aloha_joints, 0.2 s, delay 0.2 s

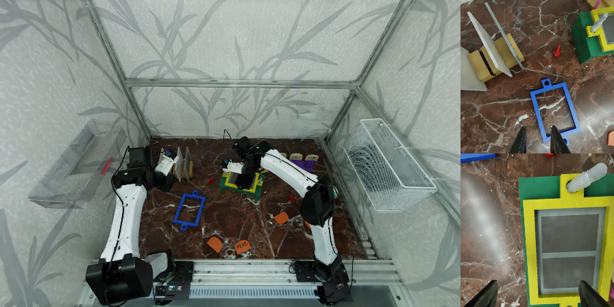R joints 40 122 116 -72 -5 -31, 338 1 147, 9 20 -97, 95 -32 2, 75. L joints 11 69 70 -61 19 31, 290 294 233, 51 -25 -82, -44 -90 0, 22. Camera -115 62 886, 64 -1 -77, 0 -100 1
[0.197, 1.210, 1.227, -1.059, 0.328, 0.535, 0.23, 0.704, 2.126, 2.018, -1.260, -0.086, -0.545, 0.80]

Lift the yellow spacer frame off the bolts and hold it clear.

[0.197, 1.210, 1.227, -1.059, 0.328, 0.535, 0.24, 0.706, 2.138, 2.056, -1.287, -0.118, -0.579, 0.80]
